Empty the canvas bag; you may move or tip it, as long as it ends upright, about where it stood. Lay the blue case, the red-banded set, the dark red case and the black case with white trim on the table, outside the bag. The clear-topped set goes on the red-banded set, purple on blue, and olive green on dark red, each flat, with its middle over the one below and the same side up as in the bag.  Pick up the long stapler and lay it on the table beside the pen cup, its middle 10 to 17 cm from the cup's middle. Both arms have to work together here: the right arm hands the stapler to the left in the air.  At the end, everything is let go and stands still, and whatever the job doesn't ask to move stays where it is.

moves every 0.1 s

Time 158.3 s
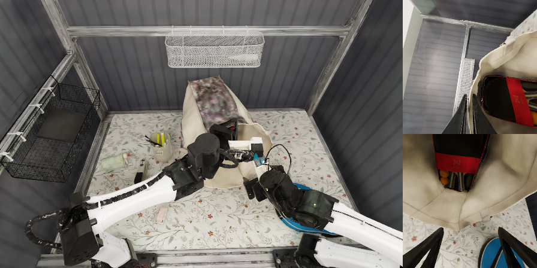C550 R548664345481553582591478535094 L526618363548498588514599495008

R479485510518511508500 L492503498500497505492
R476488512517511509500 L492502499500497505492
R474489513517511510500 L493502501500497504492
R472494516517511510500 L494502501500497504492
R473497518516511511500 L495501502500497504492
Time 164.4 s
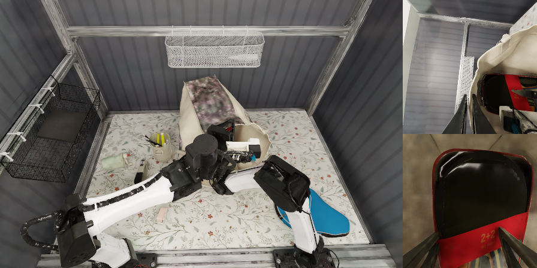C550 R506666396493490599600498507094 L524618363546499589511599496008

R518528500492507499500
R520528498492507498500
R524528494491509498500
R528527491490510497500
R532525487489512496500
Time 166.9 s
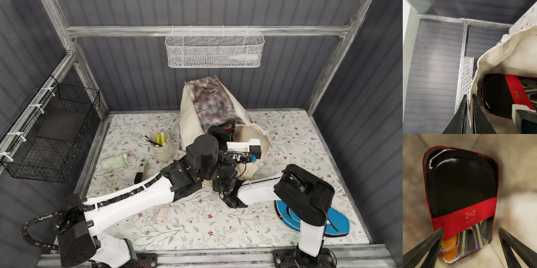C550 R515667382498499600600499502094 L524619363547499588510599495008

R488502490500493495500
R487502490500492496500
R488502491500492497500
R488501491501492497500
R488501491501492497500
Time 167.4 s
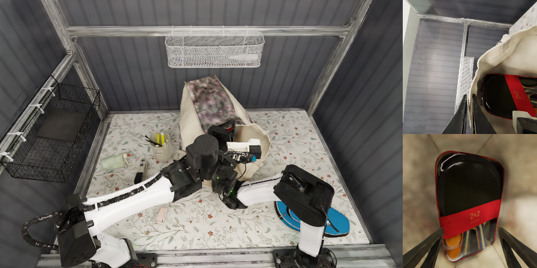C550 R513666381493498600600496507094 L524619363547499588510599495008

R489502491500494497500
R492504492499495497500
R494505493499496498500
R495505494499496498500
R495505494499496498500
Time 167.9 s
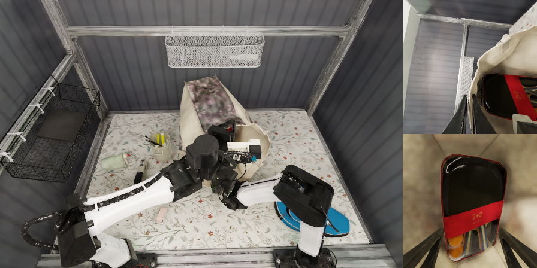C550 R511665380492497600600496508094 L524619363547499588510599495008

R495505494499496498500
R496505494499497498500
R498504496
R499501498
hold
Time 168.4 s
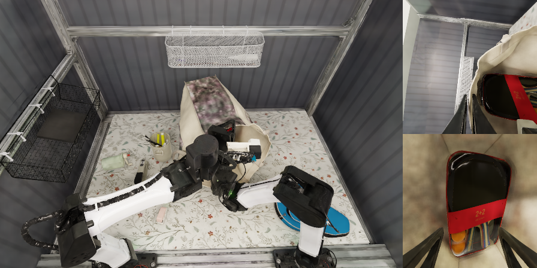C550 R510667379488498599599494512094 L524619363547499588511599495008

hold
hold
R494496507
R487494515499500499500
R483492520
R482494522499500498500
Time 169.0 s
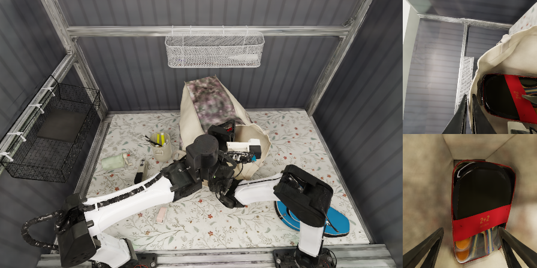C550 R506663381487497599599495513094 L524619363547499588511599495007

R486505520497501497500
R491511520497502496500
R494512522497503497500
R494511524498504499500
R495510526498505500500
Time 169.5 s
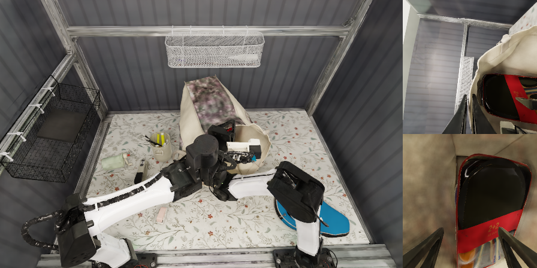C550 R502664386488499599599493512094 L524619363547499588511599495007

R496511526498506500500
R501512525499508501500
R505514524499510501500
R508518520499511501500 L501498498
R511520517499512500500 L503496497
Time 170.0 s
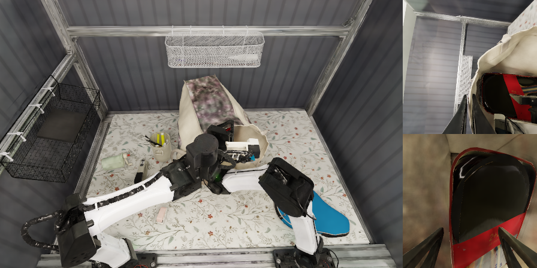C550 R501664393495498600600495505094 L523620364545501589509599494007

R512520513498511500500 L503495497
R513521512497510499500 L503494497
R514521509497508499500 L503493497
R515520508497508500500 L502493497
R513516506497506500500 L502493498
